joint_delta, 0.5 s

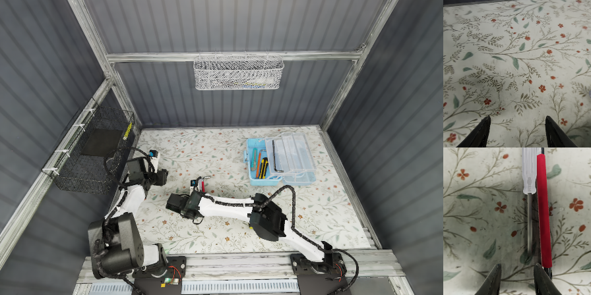R joints 71 143 122 -56 27 64, 238 173 24, 48 4 -87, 8 -100 0, 32. L joints 14 78 43 -10 17 15, 367 346 111, 71 -12 -69, -15 -99 2, 56. Camera -122 54 884, 63 0 -77, -2 -100 -2

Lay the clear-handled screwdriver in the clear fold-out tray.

R474499485524493472499 L500500500500500500501
